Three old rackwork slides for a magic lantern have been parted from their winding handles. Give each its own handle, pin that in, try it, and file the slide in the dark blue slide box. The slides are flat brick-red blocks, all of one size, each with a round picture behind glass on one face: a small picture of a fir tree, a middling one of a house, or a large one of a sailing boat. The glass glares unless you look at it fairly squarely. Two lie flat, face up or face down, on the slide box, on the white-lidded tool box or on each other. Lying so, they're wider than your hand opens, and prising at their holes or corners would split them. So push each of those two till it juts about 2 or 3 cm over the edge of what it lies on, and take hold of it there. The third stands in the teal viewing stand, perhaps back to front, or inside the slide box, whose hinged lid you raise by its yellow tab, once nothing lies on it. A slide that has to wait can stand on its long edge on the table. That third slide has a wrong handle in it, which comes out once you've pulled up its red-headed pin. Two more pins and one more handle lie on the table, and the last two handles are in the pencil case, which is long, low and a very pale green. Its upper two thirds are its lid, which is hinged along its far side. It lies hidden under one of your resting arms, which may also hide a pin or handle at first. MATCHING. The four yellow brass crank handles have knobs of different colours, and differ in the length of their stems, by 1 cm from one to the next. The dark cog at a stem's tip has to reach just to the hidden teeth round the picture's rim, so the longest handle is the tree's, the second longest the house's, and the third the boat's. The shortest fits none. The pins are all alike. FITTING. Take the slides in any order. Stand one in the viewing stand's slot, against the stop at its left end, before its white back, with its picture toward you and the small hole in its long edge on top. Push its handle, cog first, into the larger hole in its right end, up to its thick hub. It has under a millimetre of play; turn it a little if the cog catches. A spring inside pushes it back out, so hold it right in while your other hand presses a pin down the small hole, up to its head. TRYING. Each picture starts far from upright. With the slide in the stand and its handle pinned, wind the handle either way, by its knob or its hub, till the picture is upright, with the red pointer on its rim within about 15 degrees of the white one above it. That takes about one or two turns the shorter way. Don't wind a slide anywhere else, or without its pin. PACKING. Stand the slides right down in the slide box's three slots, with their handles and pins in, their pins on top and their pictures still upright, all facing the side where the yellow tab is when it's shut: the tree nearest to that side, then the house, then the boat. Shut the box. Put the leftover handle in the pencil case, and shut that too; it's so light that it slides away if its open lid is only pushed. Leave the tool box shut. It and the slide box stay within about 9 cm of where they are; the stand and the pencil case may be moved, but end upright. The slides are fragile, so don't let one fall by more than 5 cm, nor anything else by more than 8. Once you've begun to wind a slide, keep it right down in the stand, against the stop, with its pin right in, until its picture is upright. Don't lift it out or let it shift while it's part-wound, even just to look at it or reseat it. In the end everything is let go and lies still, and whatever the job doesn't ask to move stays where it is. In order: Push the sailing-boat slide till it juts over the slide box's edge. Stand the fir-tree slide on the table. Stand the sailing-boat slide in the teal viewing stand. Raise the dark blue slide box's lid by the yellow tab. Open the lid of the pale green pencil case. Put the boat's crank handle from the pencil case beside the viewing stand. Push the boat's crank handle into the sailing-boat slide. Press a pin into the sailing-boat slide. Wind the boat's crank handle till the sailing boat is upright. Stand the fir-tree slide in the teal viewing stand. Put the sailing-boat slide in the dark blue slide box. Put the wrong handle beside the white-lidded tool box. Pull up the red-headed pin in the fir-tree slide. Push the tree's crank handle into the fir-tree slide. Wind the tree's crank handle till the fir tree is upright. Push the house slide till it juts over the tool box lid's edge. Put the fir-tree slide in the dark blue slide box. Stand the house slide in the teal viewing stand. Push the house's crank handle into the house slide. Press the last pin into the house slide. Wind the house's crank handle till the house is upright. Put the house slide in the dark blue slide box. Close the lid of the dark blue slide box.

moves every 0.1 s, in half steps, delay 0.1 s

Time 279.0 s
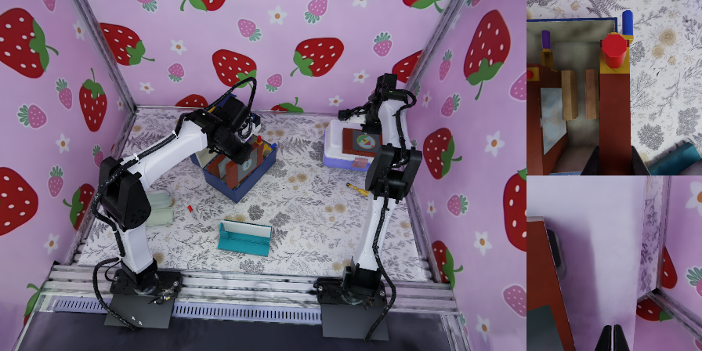C556 R598693434509589545515454588004 L489682390531589532577497436020

L500466544524492493490
L500464544524492493490
L500464544524492493490
L502462542524492493490
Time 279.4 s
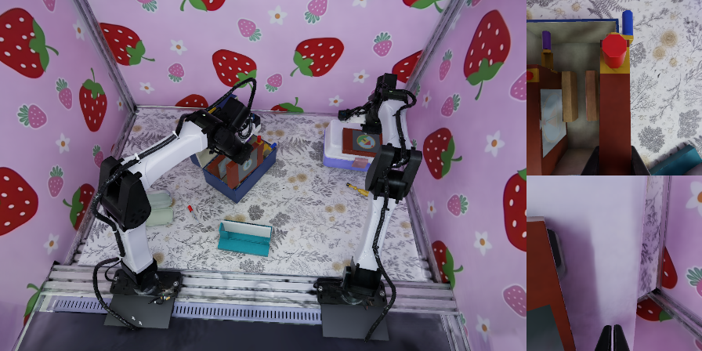C556 R598693434509589545515455588004 L489682391531589533577497437020

L502464538522494493490
L503468528518496495490
L503472518512498495490
L505478510508500496490
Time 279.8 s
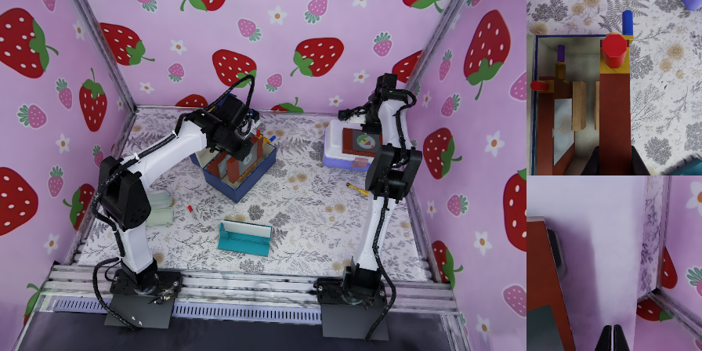C556 R598693434509589545515454588004 L489681395531586540579500439020

L504480504506500496490
L502482502
L502484500
L502486498
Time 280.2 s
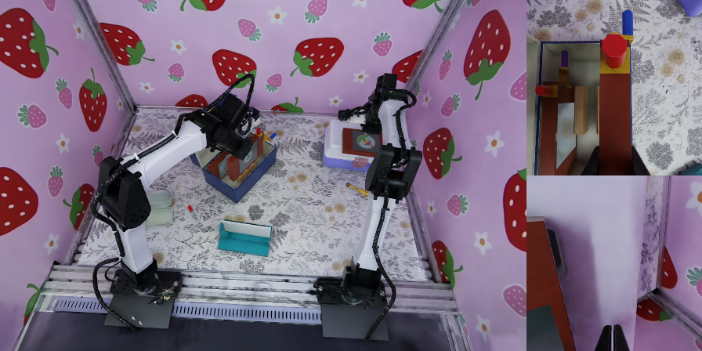C556 R598693434509589545515454588004 L490680396531585542579501439020

L502490498
L502494500
hold
hold
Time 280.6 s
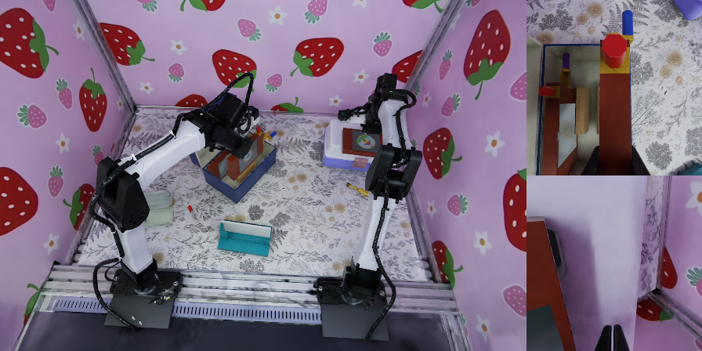C556 R598693434509589545515454588004 L490678396532585542579501439020

hold
L500502502
L498506502498498500490
L498516504
L498526504
L500540504
L498554502
L494562498
L494562496
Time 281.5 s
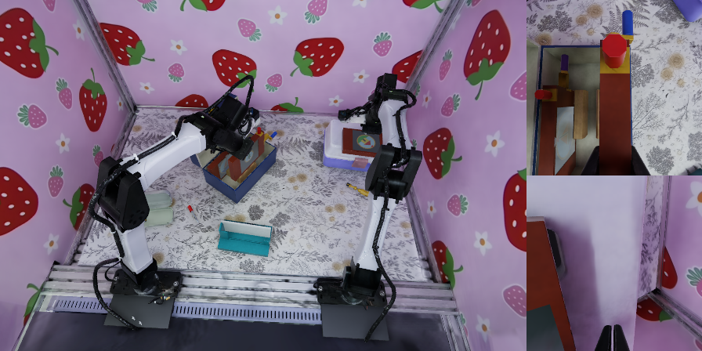C556 R598693434509589545515455588004 L490681397533584543579500439020

L494554498
L494548496
L494532498
L492528496
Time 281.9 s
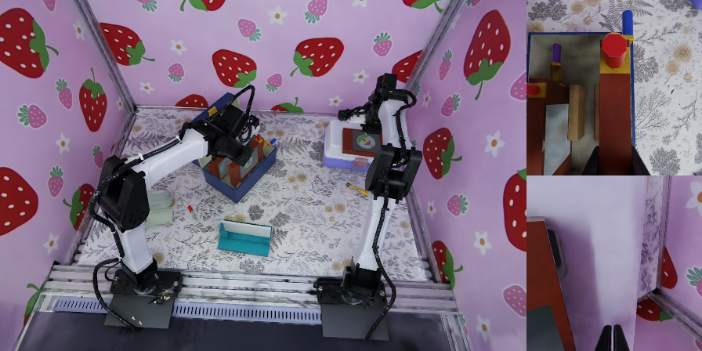C556 R598693434509589545515455588004 L490688396532585542579500439020

L492526496
L490528495
L488530493
L488532491
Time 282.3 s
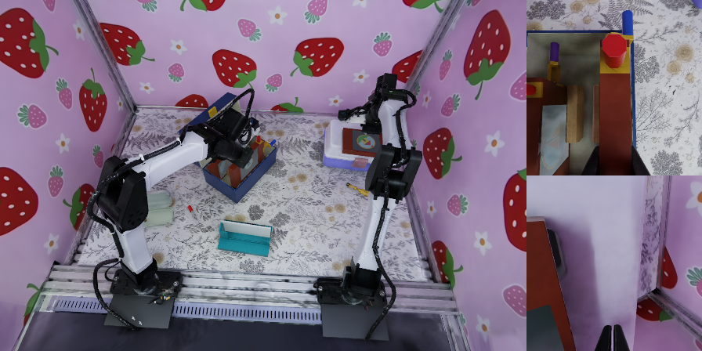C556 R598693434509589545515455588004 L490690396533584543579500439020

L487532489
L490528491
L492522492
L492518494
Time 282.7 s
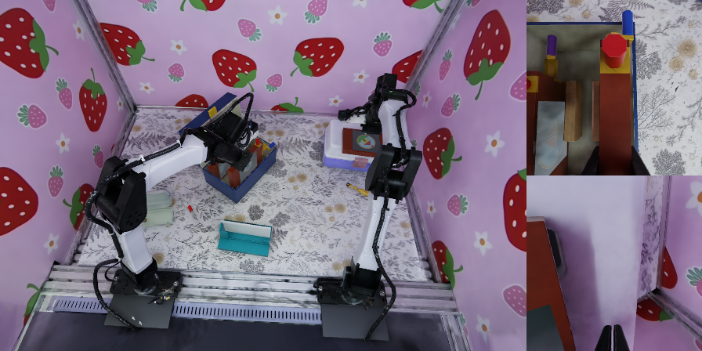C556 R598693434509589545515455588004 L489692395532584543579500439020

L492518494
L490518495
L490520493
L492516494
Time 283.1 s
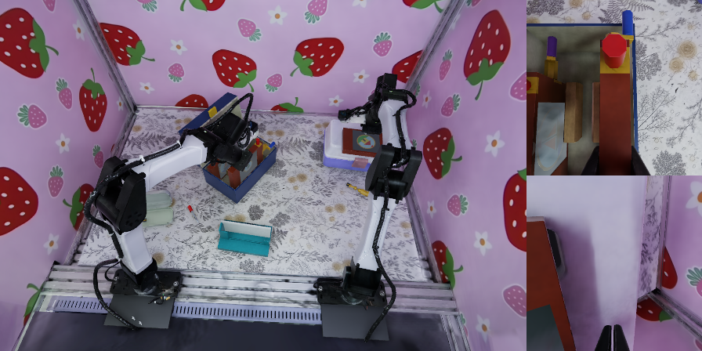C556 R598693434509589545515455588004 L489693395533584543579500439020

L494510496
L498504498
hold
hold
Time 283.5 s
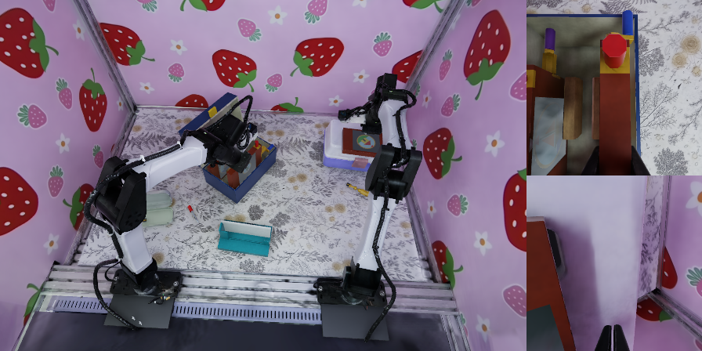C556 R598693434509589545515455588004 L488694394532585542580500440020

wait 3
L500502502
L502504502
L500508502502500498490
L500512500
L500516500
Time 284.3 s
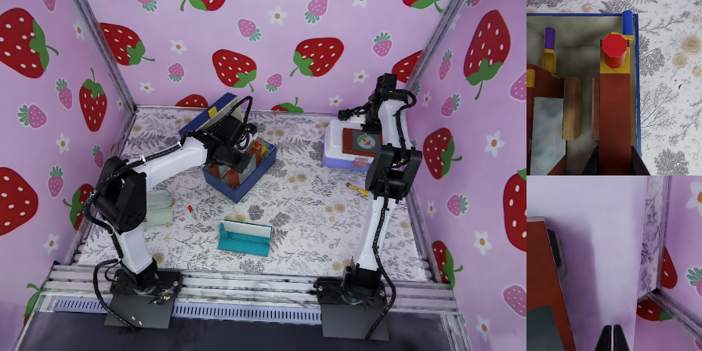C556 R598693434509589545515455588004 L488695394532585542580500440020

L502514502
L504512504
L504514504
L502516504
